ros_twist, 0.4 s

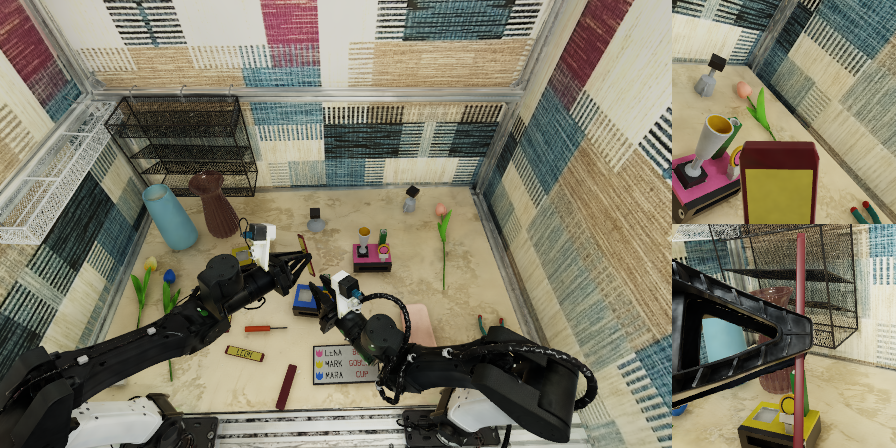R 247 -26 228, 79 61 10, 62 -77 -14, 27. L 295 6 262, 60 -79 -11, -64 -56 52, 21. Camera -116 -60 887, 62 -1 -78, -3 -100 -1

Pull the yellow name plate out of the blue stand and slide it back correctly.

right_twist: {linear: {x: 0.009, y: -0.002, z: 0.001}, angular: {x: -0.11, y: 0.44, z: 0.19}}
right_gripper: {position: 0.032}
left_twist: {linear: {x: -0.071, y: 0.069, z: 0.014}, angular: {x: 0.35, y: -0.31, z: -0.14}}
left_gripper: {position: 0.000}
